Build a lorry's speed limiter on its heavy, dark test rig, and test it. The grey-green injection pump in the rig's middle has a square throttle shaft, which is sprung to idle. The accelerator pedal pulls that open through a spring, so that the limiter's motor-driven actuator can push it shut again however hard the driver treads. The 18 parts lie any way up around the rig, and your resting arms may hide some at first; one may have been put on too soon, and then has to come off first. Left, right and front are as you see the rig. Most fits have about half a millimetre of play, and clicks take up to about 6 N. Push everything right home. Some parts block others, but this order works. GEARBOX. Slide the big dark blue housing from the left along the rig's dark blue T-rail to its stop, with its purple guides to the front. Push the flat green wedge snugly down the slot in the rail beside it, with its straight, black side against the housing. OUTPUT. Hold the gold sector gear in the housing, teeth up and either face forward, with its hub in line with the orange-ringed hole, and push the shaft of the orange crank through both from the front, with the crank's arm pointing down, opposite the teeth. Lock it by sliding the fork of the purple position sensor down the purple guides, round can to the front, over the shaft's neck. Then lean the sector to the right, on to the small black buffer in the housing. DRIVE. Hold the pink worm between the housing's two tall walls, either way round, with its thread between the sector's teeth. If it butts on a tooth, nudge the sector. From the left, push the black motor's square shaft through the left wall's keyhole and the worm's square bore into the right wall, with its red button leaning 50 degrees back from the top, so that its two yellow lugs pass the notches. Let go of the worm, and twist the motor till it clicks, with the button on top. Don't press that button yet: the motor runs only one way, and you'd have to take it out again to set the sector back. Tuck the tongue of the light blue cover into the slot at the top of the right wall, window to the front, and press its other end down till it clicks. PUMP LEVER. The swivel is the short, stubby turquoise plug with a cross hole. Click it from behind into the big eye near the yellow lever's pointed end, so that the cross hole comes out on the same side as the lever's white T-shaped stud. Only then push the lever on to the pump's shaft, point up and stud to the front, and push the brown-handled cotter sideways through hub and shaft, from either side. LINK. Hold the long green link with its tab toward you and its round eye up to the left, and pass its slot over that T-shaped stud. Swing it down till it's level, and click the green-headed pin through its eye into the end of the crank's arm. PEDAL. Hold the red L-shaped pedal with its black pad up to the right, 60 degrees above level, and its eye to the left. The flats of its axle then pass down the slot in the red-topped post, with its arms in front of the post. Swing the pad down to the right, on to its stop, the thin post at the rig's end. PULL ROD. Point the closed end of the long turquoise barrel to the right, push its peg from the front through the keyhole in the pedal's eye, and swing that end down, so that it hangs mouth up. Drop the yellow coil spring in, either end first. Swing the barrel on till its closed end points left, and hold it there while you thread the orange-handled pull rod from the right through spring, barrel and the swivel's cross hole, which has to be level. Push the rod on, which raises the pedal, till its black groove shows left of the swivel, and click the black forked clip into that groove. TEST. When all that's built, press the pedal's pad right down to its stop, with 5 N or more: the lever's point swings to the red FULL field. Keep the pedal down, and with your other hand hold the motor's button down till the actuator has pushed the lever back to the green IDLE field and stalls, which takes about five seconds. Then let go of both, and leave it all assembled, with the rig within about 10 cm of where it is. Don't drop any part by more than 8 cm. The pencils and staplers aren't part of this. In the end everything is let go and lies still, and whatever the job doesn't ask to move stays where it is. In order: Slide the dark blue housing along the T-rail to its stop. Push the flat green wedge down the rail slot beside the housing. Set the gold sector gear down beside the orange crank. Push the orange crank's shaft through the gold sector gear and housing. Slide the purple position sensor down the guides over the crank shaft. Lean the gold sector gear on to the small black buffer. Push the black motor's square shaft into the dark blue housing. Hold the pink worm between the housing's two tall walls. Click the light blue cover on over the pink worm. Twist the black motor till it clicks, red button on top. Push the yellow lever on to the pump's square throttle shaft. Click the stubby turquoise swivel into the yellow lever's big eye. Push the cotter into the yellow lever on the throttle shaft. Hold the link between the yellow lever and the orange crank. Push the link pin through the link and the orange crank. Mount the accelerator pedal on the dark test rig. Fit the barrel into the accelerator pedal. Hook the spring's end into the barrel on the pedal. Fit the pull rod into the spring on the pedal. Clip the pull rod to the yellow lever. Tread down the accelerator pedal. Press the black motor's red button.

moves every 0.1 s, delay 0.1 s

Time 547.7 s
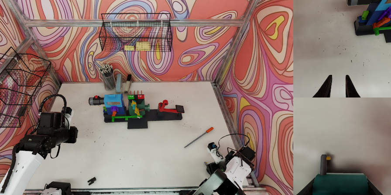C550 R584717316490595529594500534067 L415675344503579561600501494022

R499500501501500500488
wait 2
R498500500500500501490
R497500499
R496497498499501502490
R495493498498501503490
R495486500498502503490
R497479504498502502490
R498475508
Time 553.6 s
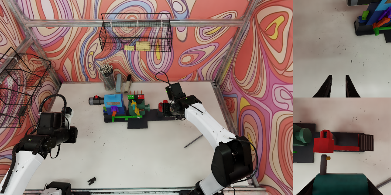C550 R532678375495586550600502506067 L415675344503579561600501494022

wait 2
R500501498498499499490
R500502498497499499490
R500502499496499499490
R500503498495499499490
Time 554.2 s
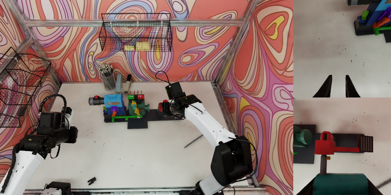C550 R532678376495586550600502506067 L415675344503579561600501494022

R500503499496499499490
R501502500497499500490
R501502500
hold
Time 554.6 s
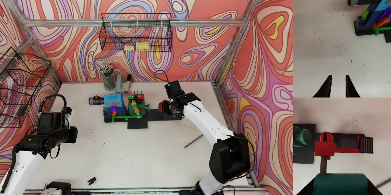C550 R532678377496587549600501507067 L415675344503579561600501494022

R500502499
R500502498
R500502498
R500502498
R500502498
R500502497
